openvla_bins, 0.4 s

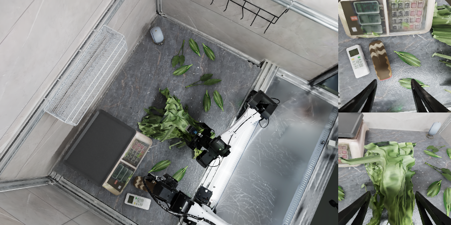R 109 96 1185, -60 -40 69, 61 -79 7, 92. L -42 344 1140, -38 -6 92, 58 -79 18, 71. Camera 1312, 0 -22 -98

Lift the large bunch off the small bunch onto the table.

123 129 155 126 119 127 241 128 128 128 128 128 128 186
